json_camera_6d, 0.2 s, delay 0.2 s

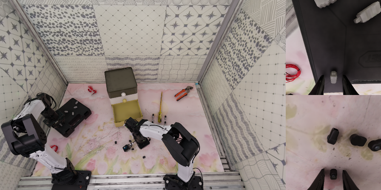R -11 310 886, -1 60 80, -52 -69 51, 31. L -528 189 891, 0 61 79, 58 -64 50, 31. Camera 908, 1 -61 -79
{"right": {"position": [-0.011, 0.310, 0.886], "rotation": [-0.855, 0.410, -0.319, -0.519, -0.686, 0.511], "gripper": 0.031}, "left": {"position": [-0.528, 0.189, 0.891], "rotation": [-0.816, -0.459, 0.352, 0.578, -0.643, 0.502], "gripper": 0.031}}

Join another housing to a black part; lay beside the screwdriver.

{"right": {"position": [-0.011, 0.310, 0.886], "rotation": [-0.855, 0.410, -0.318, -0.519, -0.685, 0.512], "gripper": 0.019}, "left": {"position": [-0.528, 0.190, 0.891], "rotation": [-0.816, -0.459, 0.353, 0.578, -0.643, 0.502], "gripper": 0.017}}
